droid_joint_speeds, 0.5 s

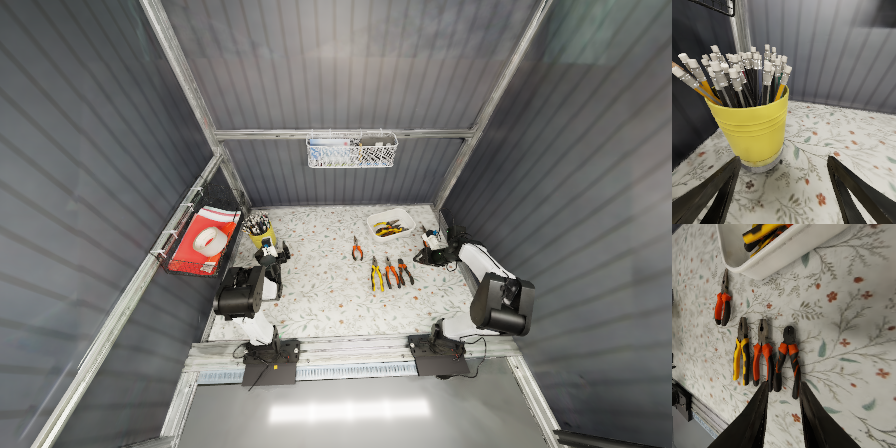R joints -17 85 56 -46 -30 -11, 308 -304 109, 34 44 -83, 6 -89 -44, 29. L joints 1 99 19 70 -11 -3, 401 344 117, 96 21 -16, 22 -97 4, 89. Camera -119 76 884, 64 -2 -77, -4 -100 0

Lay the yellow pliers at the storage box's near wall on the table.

[0.40, 0.28, 0.34, 0.14, 0.54, 1.00, 0.66, 0.00, 0.00, 0.00, 0.00, 0.00, 0.00, 0.00]
